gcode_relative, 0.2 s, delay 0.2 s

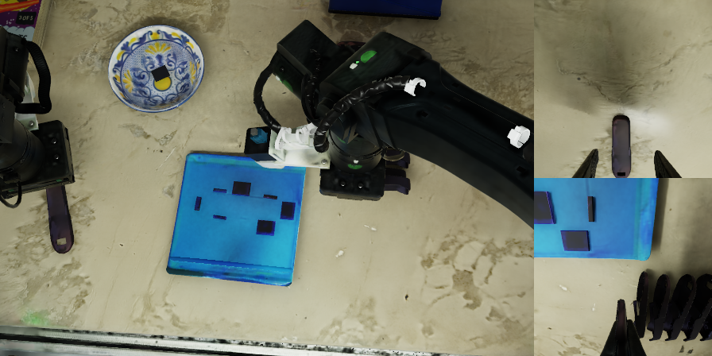R 263 -58 66, 0 0 -100, 99 -11 0, 7. L 266 302 56, 8 1 -100, 22 -97 1, 48. Camera 3 2 860, 31 4 -95, 1 -100 -4

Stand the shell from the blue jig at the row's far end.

T1 G91 G1 X0.0 Y0.0 Z0.0 A0.0 B0.0 C0.0 S0.0
T2 G91 G1 X-0.1 Y-0.1 Z0.4 A0.3 B-0.1 C0.0 S48.2
